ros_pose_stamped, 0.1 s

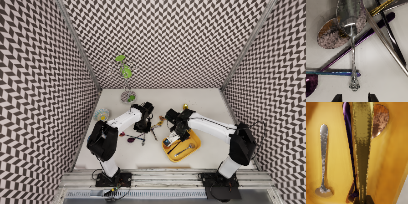R 213 -78 101, 0 0 -100, 80 60 0, 5. L 265 138 82, 0 -4 -100, -16 -99 4, 26. Camera -120 73 871, 63 0 -78, 0 -100 -1
right_pose: {position: {x: 0.2134, y: -0.0782, z: 0.1013}, orientation: {x: 0.445, y: 0.896, z: 0.002, w: 0.001}}
right_gripper: {position: 0.0046}
left_pose: {position: {x: 0.2654, y: 0.1376, z: 0.0816}, orientation: {x: 0.997, y: -0.079, z: -0.001, w: 0.019}}
left_gripper: {position: 0.0256}

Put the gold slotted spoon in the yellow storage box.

right_pose: {position: {x: 0.2139, y: -0.0775, z: 0.0988}, orientation: {x: 0.444, y: 0.896, z: 0.001, w: 0.002}}
right_gripper: {position: 0.0000}
left_pose: {position: {x: 0.2654, y: 0.1375, z: 0.0816}, orientation: {x: 0.997, y: -0.079, z: -0.001, w: 0.019}}
left_gripper: {position: 0.0263}
